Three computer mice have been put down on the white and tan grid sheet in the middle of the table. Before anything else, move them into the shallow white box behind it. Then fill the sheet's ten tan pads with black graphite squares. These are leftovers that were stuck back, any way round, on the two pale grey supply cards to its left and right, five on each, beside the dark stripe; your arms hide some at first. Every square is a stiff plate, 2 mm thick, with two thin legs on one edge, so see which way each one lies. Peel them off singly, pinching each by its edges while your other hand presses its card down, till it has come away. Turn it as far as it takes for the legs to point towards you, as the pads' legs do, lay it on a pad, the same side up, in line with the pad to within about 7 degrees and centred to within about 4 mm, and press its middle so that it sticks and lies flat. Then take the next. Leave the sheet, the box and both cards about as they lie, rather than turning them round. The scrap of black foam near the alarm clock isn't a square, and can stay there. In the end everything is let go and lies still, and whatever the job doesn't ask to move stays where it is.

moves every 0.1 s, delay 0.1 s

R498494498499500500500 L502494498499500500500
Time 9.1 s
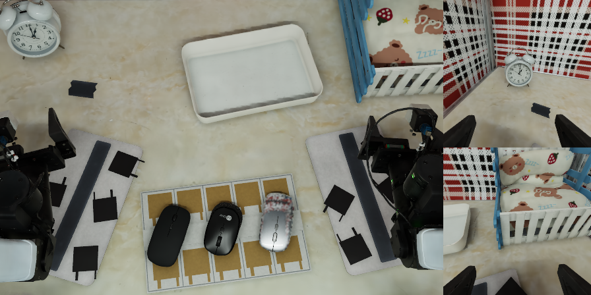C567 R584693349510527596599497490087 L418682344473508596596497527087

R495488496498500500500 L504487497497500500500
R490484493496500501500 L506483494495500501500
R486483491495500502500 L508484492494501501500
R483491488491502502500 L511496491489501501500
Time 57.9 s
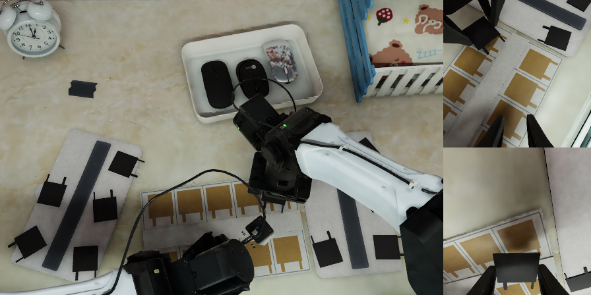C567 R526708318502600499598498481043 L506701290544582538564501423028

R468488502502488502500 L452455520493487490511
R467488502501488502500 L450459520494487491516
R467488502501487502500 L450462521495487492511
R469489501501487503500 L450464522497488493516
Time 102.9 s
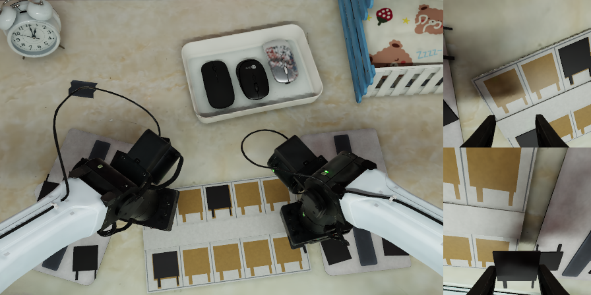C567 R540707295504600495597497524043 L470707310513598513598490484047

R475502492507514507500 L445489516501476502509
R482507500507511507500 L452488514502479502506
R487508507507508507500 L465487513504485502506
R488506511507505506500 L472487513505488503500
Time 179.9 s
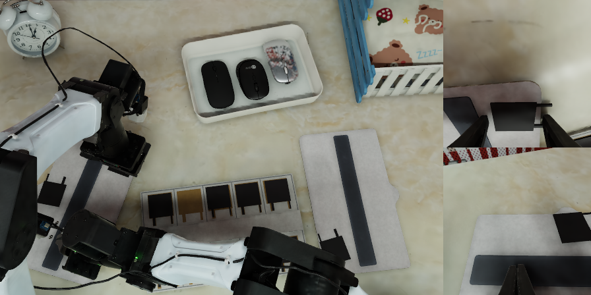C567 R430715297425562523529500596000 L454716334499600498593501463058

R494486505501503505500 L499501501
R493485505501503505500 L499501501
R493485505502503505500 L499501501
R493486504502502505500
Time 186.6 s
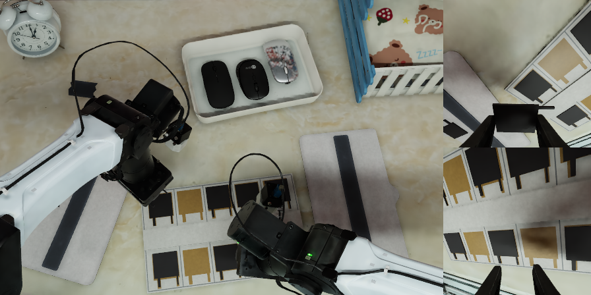C567 R520706289475596514593528478036 L471702313498600499567500426043

R551481518488556510508 L547497449505539496500
R549482519492555509512 L546497451505537496500
R548484520495553508508 L543496451504536495500
R540484519499546507509 L535501461504529495500
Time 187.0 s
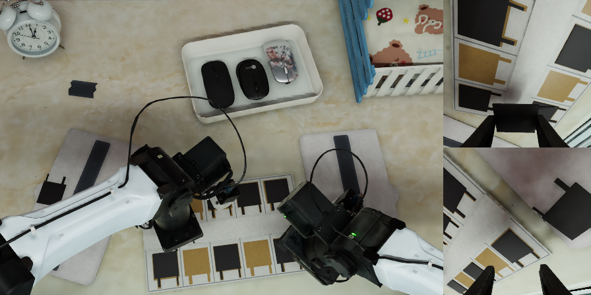C567 R539708291485598510570518431049 L484706298498600499537500407043

R533483520502541506505 L527508470504523495500
R522483520505531506505 L516512483503514496500
R516482521508525506500 L510514492503509496500
R506481521511515506500 L507507497502505496500
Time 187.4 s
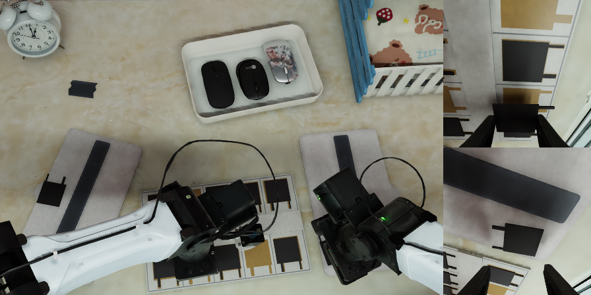C567 R552709292491600505537508407057 L491710290500600501517501401043

R498480521513508506500 L505500498502504497500
R493479522514504506500 L506494499502504497500
R492479522514503506500 L504493498502504497500
R492479522514502506500 L503493497502503498500
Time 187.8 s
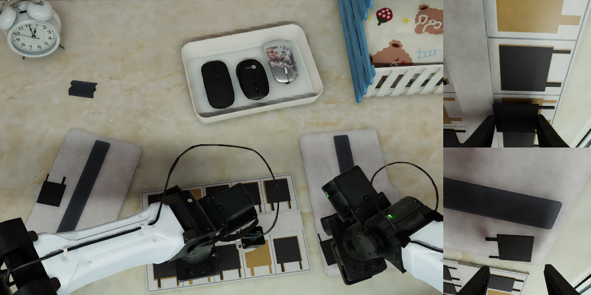C567 R554710292492600504529506404057 L491713290501600501516501401043

R492479523514502506500 L503493496502503498500
R492481521513501506500 L502494496501503498500
R493485518510501505500 L502494497501502498500
R495489513507500503500 L501494499
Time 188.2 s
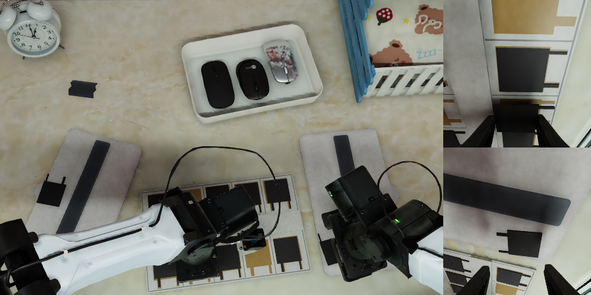C567 R553706295489599512527515405057 L492713289502600502514502401043

R496493509504500502500 L501495500
R498496505 L500497499
R499498502
hold
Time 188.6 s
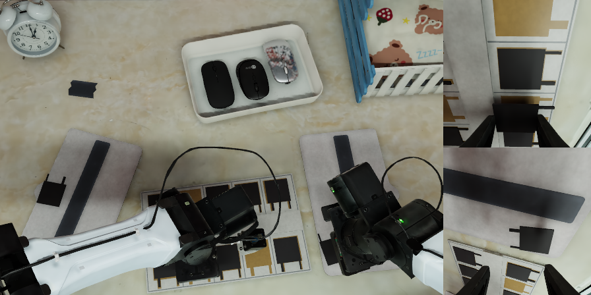C567 R553705297488598516526518405057 L492711289503600503513502401043

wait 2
L498503498499498502500
L497507497498497503500
L496509496498497504500
L495512496497498505500
L494514496497498505500
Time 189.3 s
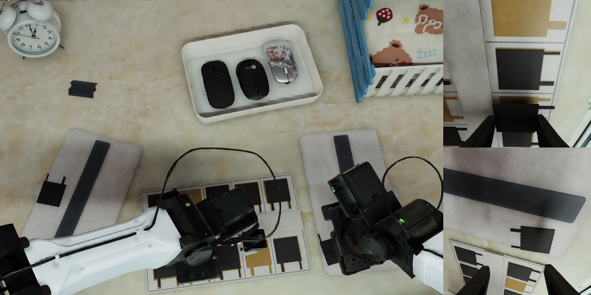C567 R553705297487598516526519405057 L492711289503600503514502401043

L494515496496498506500
L494513497497498505500
L496510498498498504500
L497507498498499503500
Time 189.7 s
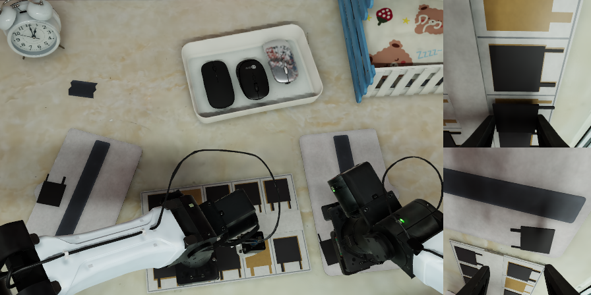C567 R553705297487598516526519405057 L491714288501600501514501401043

L497507498498499503500
L497507498498499503500
L497507498498499503500
L497506498499499502500
L498503499
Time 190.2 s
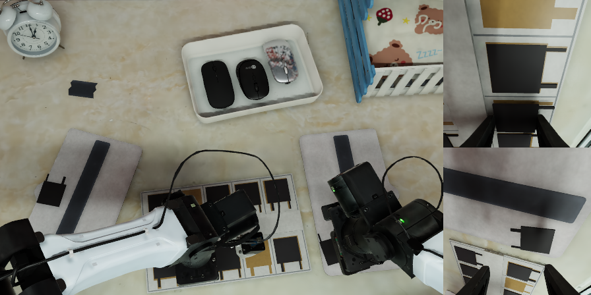C567 R553705297487598516526519405057 L491715288499600500514500401043

hold
hold
hold
L500501500500500501514
